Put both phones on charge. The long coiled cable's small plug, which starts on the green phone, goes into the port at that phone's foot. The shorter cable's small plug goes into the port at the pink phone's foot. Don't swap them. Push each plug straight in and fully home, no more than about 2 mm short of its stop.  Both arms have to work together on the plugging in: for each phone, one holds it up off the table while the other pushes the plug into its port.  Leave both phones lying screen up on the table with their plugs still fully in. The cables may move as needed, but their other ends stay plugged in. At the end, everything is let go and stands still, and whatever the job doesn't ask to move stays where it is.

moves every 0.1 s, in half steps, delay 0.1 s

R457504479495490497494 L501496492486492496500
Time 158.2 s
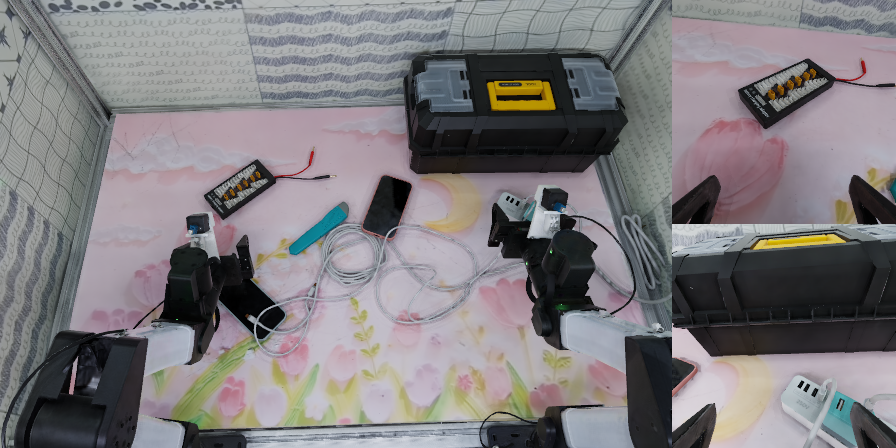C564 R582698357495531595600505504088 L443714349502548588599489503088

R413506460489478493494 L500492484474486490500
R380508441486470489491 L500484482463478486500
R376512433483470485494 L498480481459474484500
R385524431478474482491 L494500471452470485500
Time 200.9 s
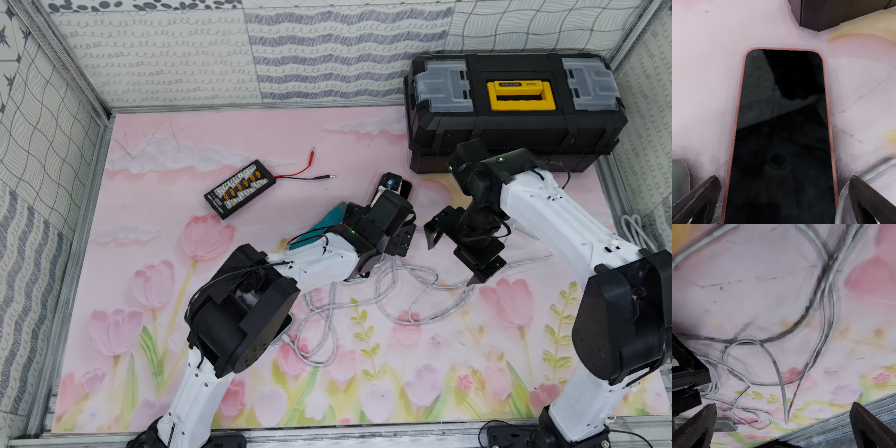C564 R549706331480597484567501426088 L522726364521573565594502467087

L502512499
L502512499
L500512497
L499510496
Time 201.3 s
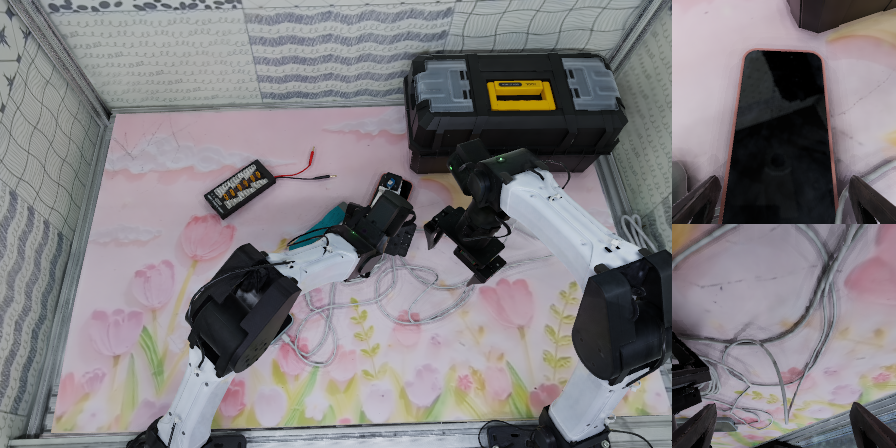C564 R549706331480597484567501426088 L523726364522573565594502467087

L499510496
L497510497
L496508495
L498508494
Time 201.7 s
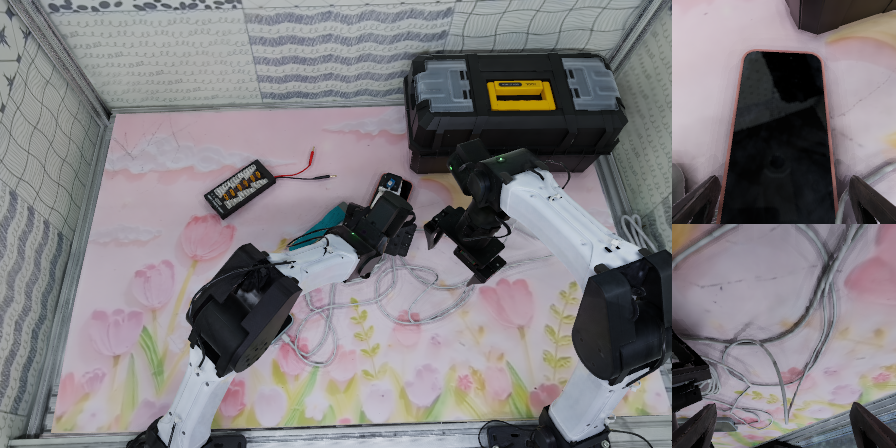C564 R549706331480597484567501426088 L523727364522572566594501467087

L496508495
L496508495
L496508495
L496508495
L496506495
L496506495
L497506497
L497506497
L497506497
L497506497
L497506497
L497506497
L499506496
L497506497
L497490497498502501500
L497474497
L499456498499502498500
L499442498
L499442498
L501442504
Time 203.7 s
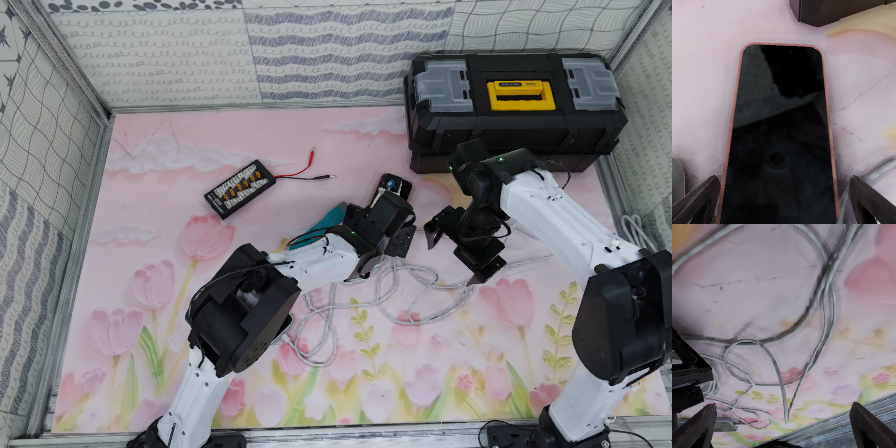C564 R549706331480597484567501426088 L522727363521575563594502467087

L520440499506502492474
L536438491510502490474
L546438483510502487460
L546440481510500487462
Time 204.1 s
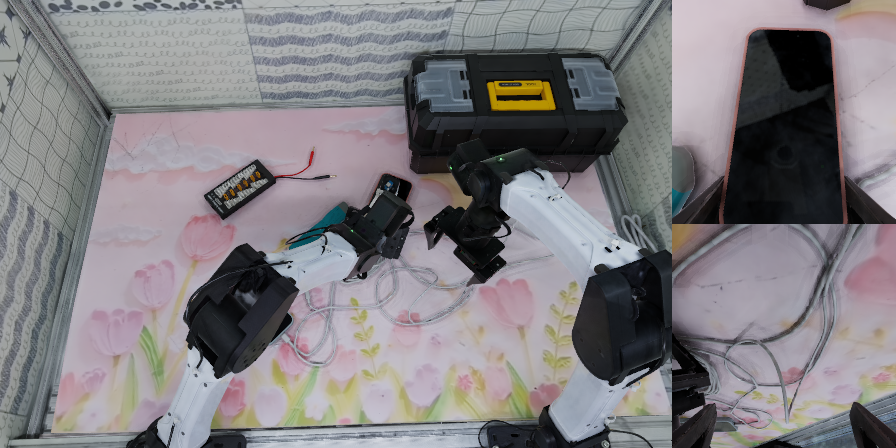C564 R549706331480597484567501426088 L520728362518577562594505467074

L550440480510502487462
L547440485509502485462
L544440490507504484490
L541446493507504484490
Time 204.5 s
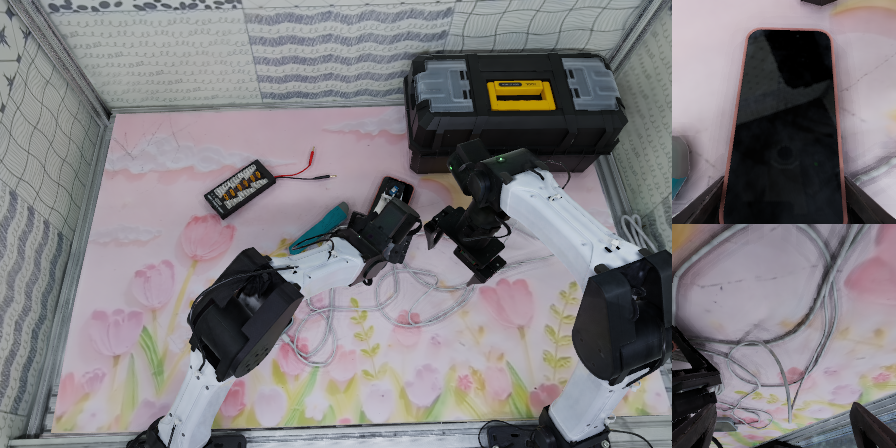C564 R549706331480597484567501426088 L521728360515576563595507469074

L540452496506504482490
L540456496506504482490
L540462496507506484490
L539468494507506484490
L539472494507506484490
L537472495506506482490
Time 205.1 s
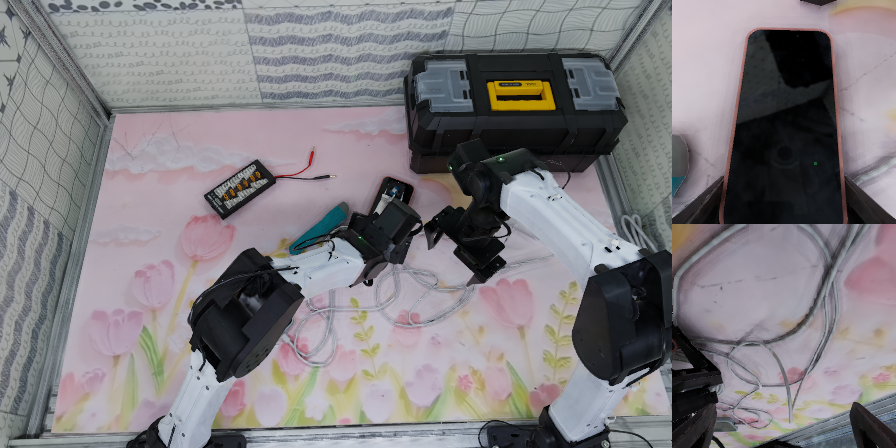C564 R549706331480597484567501426088 L521728360515576563595507469074

L537470495506506482490
L537470495505506483490
L536470494505506483490
L538470492506506485490
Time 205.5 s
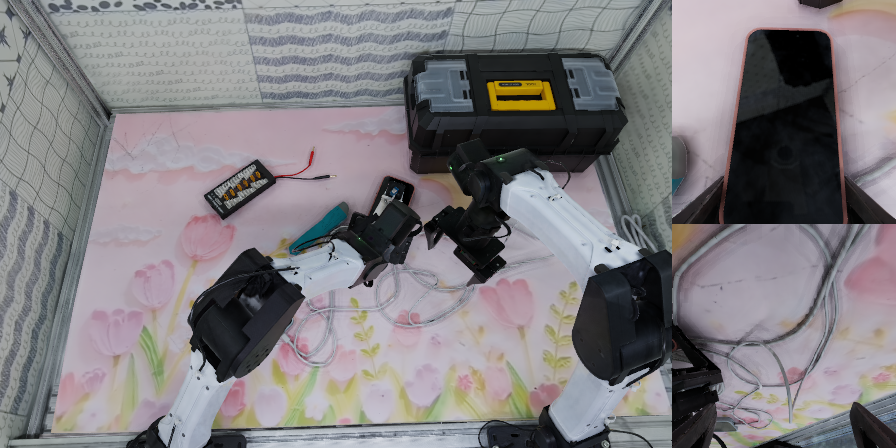C564 R549706331480597484567501426088 L522728360516575564595507469074

L536470494506506485490
L535472495504506486490
L530472496503504487490
L521472501504502489490
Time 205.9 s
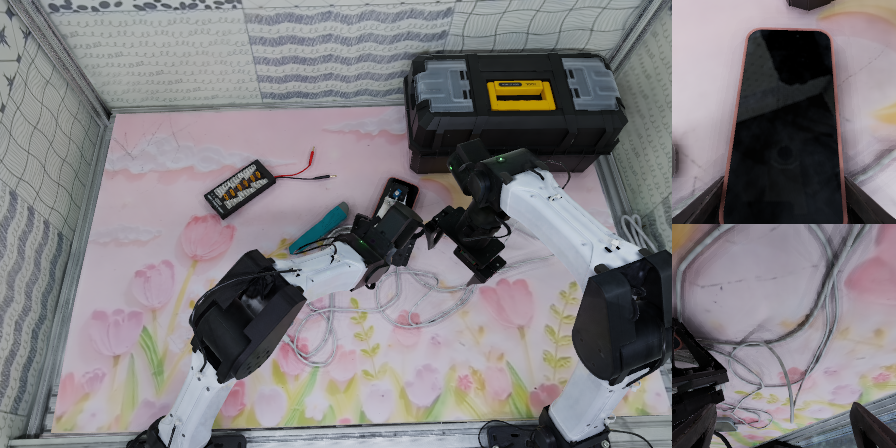C564 R549706331480597484567501426088 L524728359518575564594505468074

L517474505502500490490
L514474504504500492490
L511476507505500493490
L506476511506500495490
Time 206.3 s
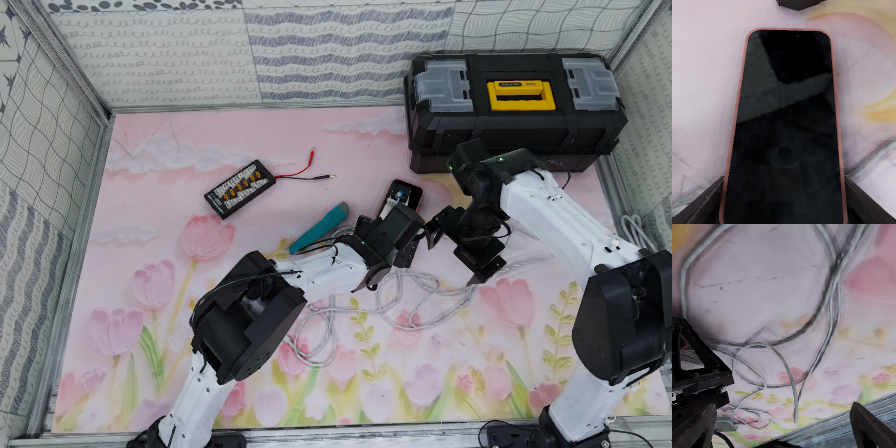C564 R549706331480597484567501426088 L526727357521575563594502466074

L500478513506498498490
L495480517507496499490
L493480516507496499490
L493480516507496499490
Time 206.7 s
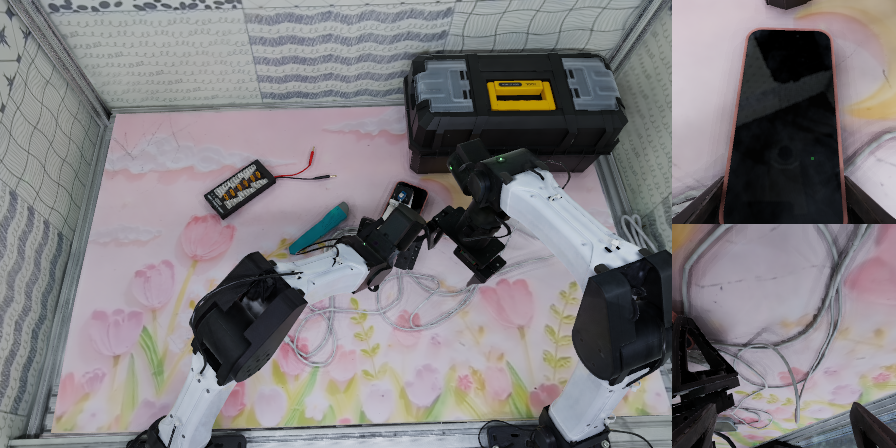C564 R549706331480597484567501426088 L527727357523575562594500465074

L493480516507496499490
L493482516507496499490
L496482514507496499490
L497486513506496501490
L499490508
L501492507
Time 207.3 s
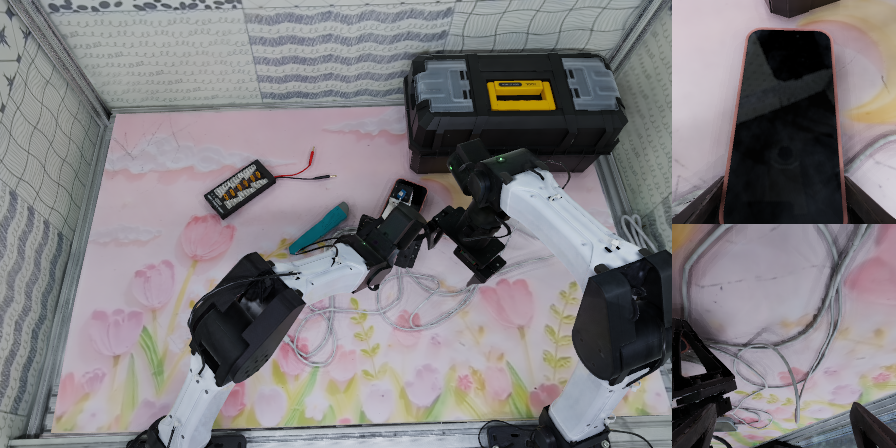C564 R549706331480597484567501426088 L527726357523574563594500466074

L502494506
L502494506
L504494505
L505494503
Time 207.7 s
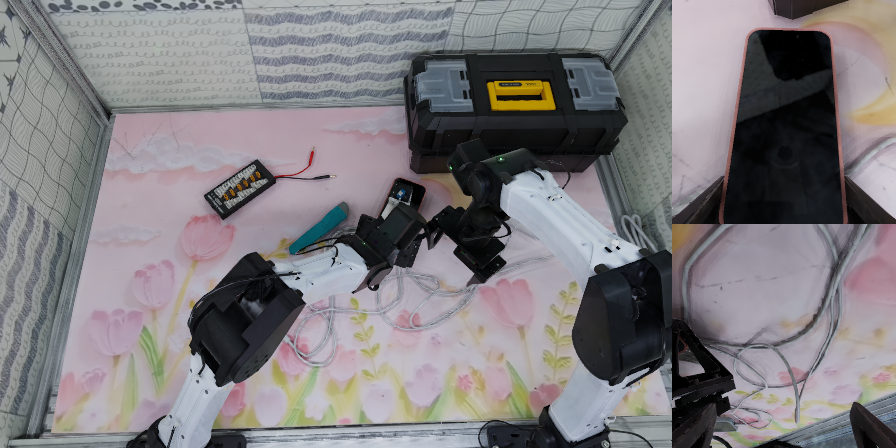C564 R549706331480597484567501426088 L527726357522574564594501466074

L505496503
L504498502
hold
hold
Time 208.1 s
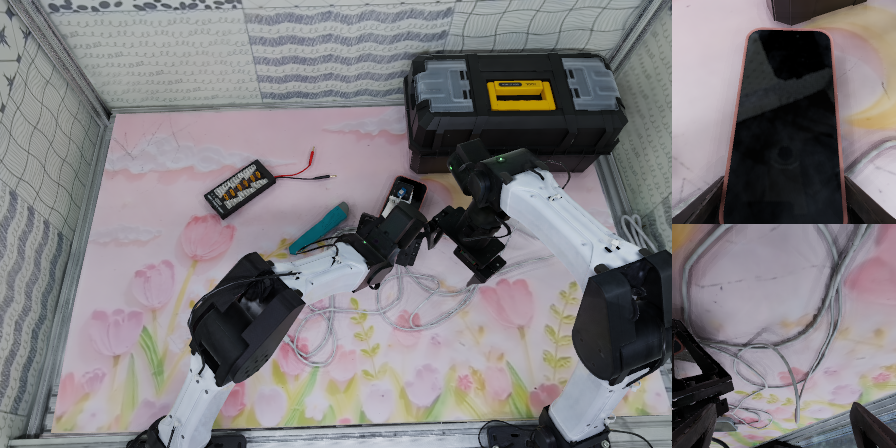C564 R549706331480597484567501426088 L527725358522574564594501466074

hold
L491480495
L481456490
L469436474500504500490
L457430460498508501490
R486502511 L451464434495522504490
R471502521 L453504414492534509490
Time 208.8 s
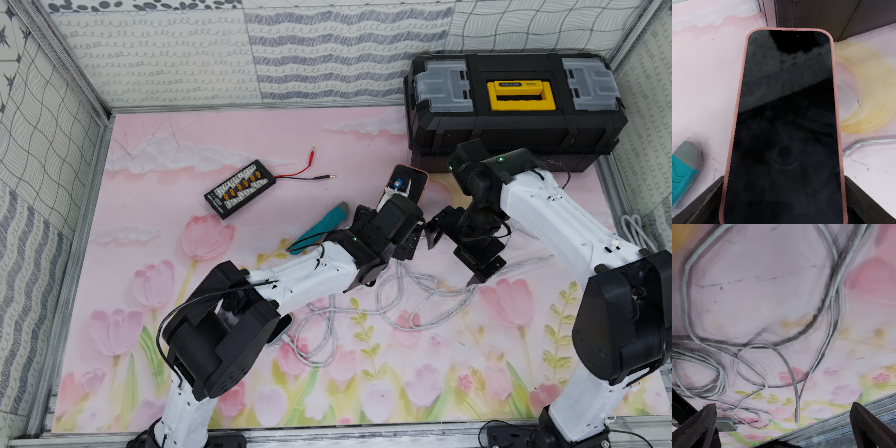C564 R549706331480597484567501426088 L525711356526569567594498465074

R466502528 L463536419488536510490
R457508533 L474544418489542509490
R458514531495502497500 L481536417494546502490
R465516526495504497500 L485526425496542501490
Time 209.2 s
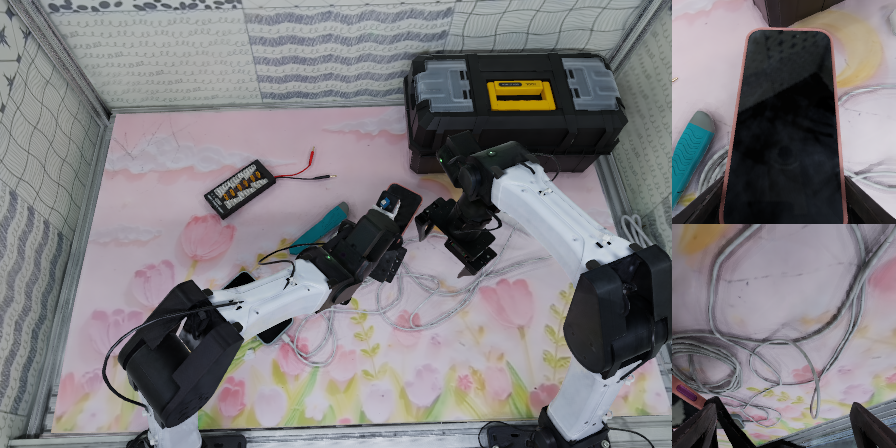C564 R544705335479597486568504427088 L518712344532573560588501452074

R462516523495504497500 L488516425497544497490
R463514518495504497500 L493512428499544496490
R463514518495502497500 L489518426497542497490
R463516512495502497500 L493534441496534498490
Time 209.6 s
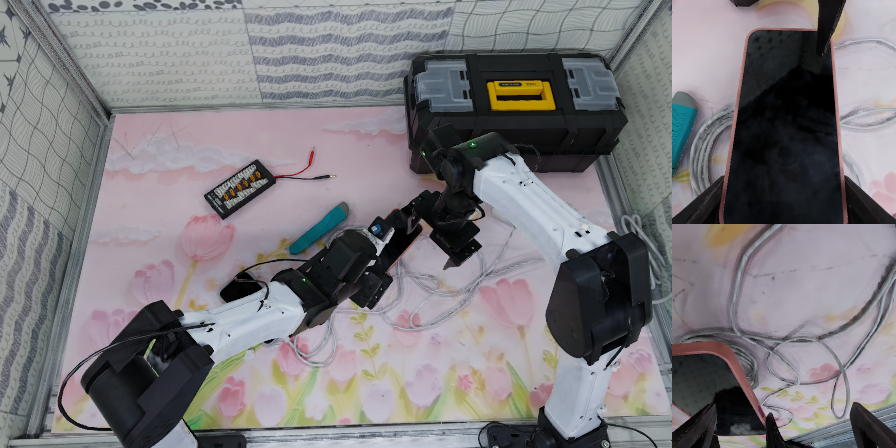C564 R539705339480597486568504426088 L514713333542573553578501437074

R467518507493502498500 L500546459496526498490
R468518502493502498500 L500552469496520498490
R471518503493502498500 L500552474495516497490
R480516501496502498500 L501544479493512498490
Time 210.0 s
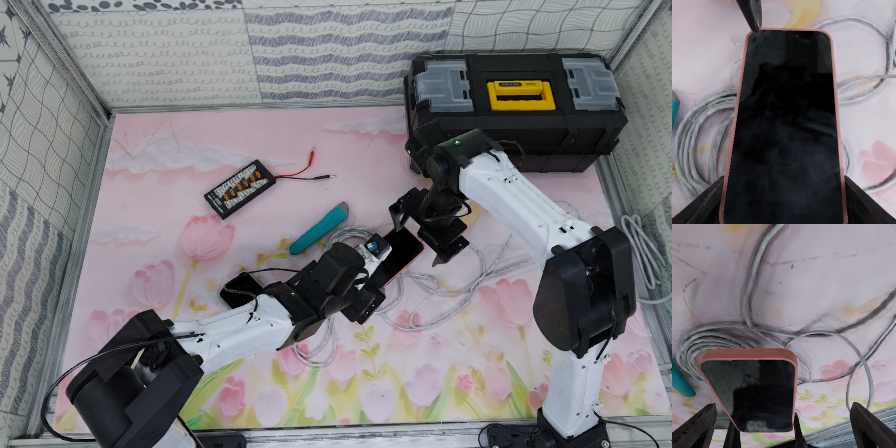C564 R534706340480597486568503427088 L513715327548572550571501430074

R481516502 L502538483493510498490
R478518502 L502538483493510501490
R476518502 L499540483491508502490
R473518504 L496542480490508503490
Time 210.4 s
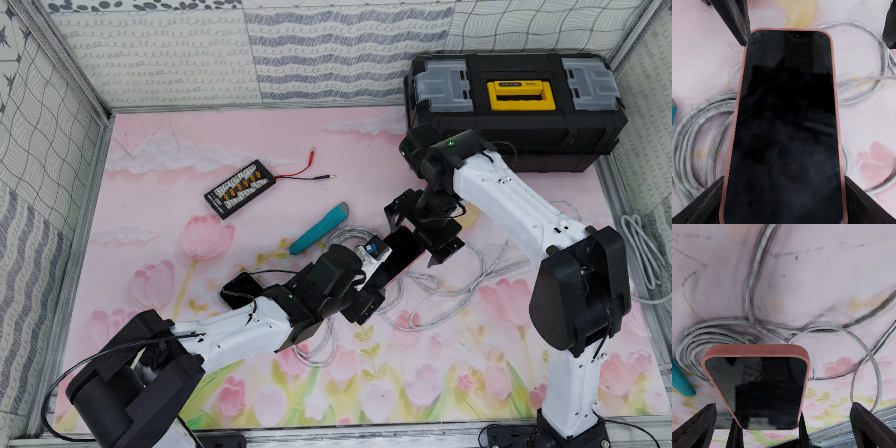C564 R532706340480597485568502426088 L513715328550570550570501428074

R471518506 L495544478490508503490
R475518507 L495540481490506503490
R482518507 L497526487493504504490
R485516507 L502508496
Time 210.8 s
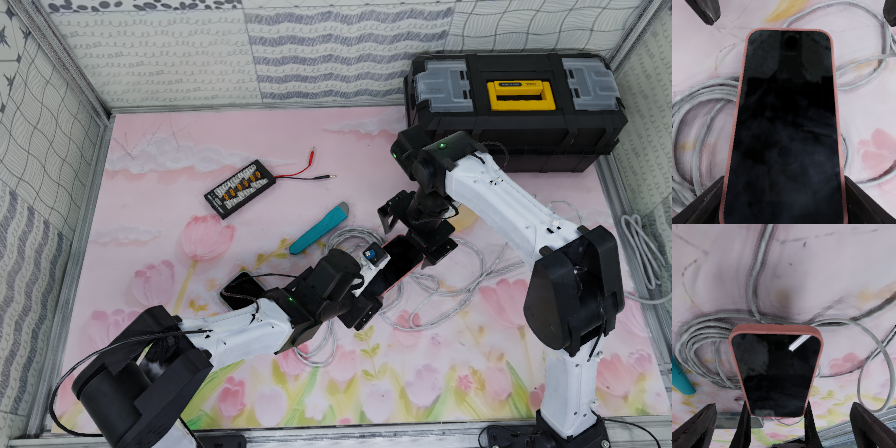C564 R530706339480597485568502427088 L513720325550573546568499427074

R488516507
R489516509
R488516507
R489514506
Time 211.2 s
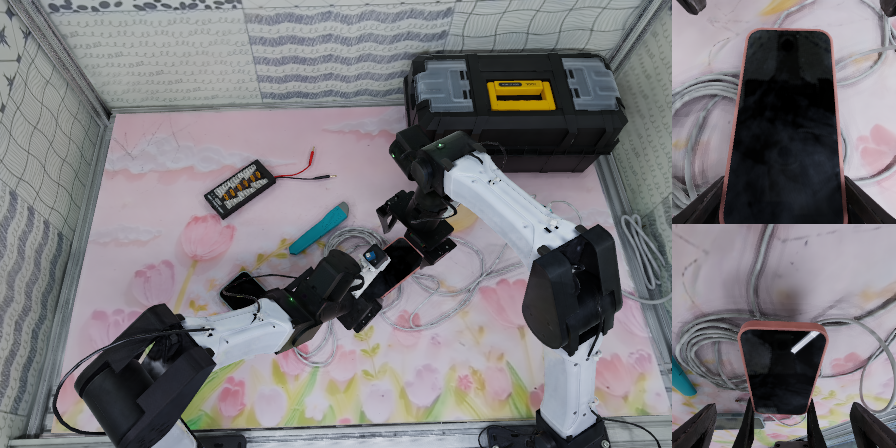C564 R529707340481597485567502426088 L513721325551574545567499426074

R493508504 L500496503
R495502504 L500496503
R497498503
hold
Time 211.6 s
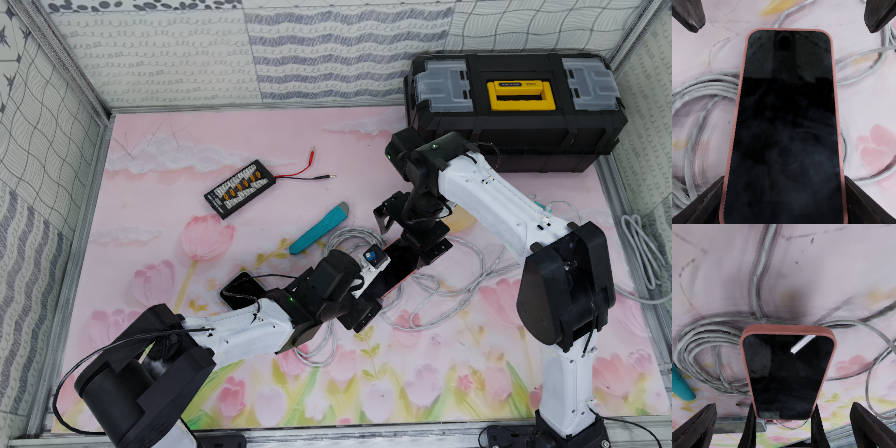C564 R528708340481597484567501426088 L513721325551574545567499426074

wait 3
R494512492499502498500
R490520488497504500500
R488528482
R493526482
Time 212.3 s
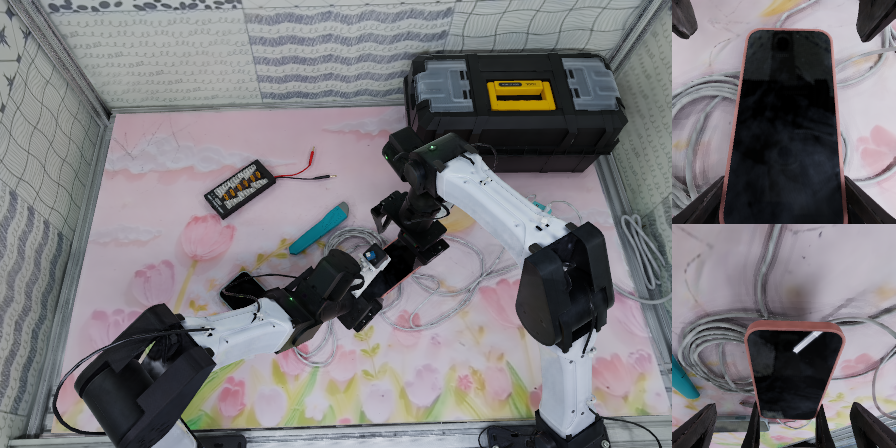C564 R526709340480597485567502425088 L513720325551574545568499426074

R496524483
R497520487499504498500
R497522484
R497520484
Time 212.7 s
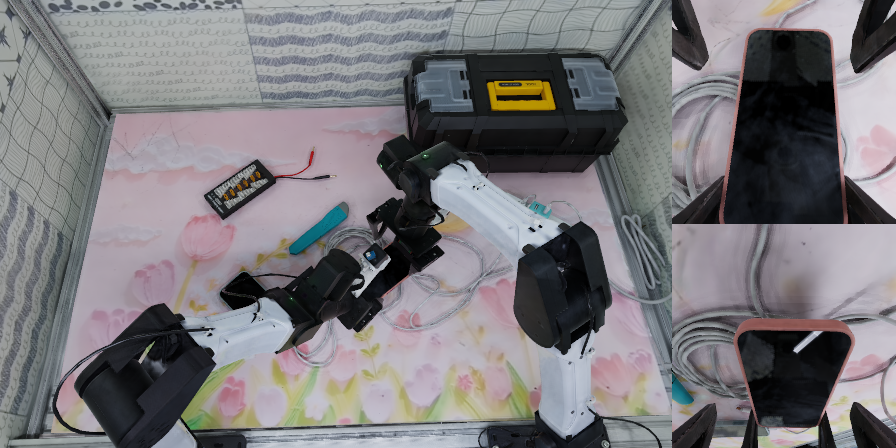C564 R525712338480597484566501425088 L513720325550574545568499426074

R496516485498504501500
R497516484
R500510487
R501504492
